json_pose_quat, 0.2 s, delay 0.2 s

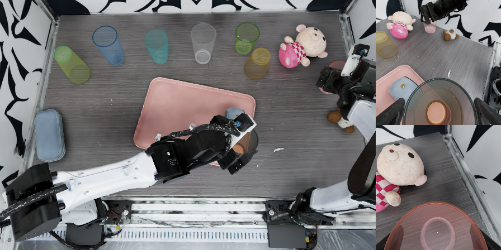R 418 -451 98, 73 -20 -65, -26 -97 0, 82. L 185 -119 191, 38 -77 -51, -87 -49 9, 89. Camera 2 1 873, 31 3 -95, 0 -100 -3
{"right": {"position": [0.418, -0.451, 0.098], "rotation": [0.055, 0.902, -0.119, 0.412], "gripper": 0.082}, "left": {"position": [0.185, -0.119, 0.191], "rotation": [0.283, 0.762, -0.421, 0.403], "gripper": 0.089}}

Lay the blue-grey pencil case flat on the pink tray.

{"right": {"position": [0.375, -0.408, 0.136], "rotation": [0.040, 0.910, -0.093, 0.401], "gripper": 0.076}, "left": {"position": [0.189, -0.089, 0.237], "rotation": [0.283, 0.777, -0.401, 0.395], "gripper": 0.090}}
